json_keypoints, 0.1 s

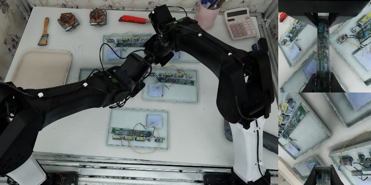R 451 -37 74, 25 32 -91, -60 -69 -41, 23. L 369 31 81, 65 -12 -75, -59 -70 -40, 23. Camera 5 -5 718, 42 1 -91, 0 -100 -1
{"right": {"points": [421.6, -75.6, 184.1, 464.0, -21.9, 83.1, 438.4, -51.7, 65.7]}, "left": {"points": [291.0, 44.4, 171.4, 356.2, 15.5, 72.6, 381.3, 45.6, 89.7]}}

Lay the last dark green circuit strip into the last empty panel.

{"right": {"points": [421.6, -75.6, 184.1, 462.0, -24.3, 81.8, 440.4, -49.3, 67.1]}, "left": {"points": [291.0, 44.4, 171.4, 358.0, 17.7, 73.9, 379.5, 43.4, 88.4]}}
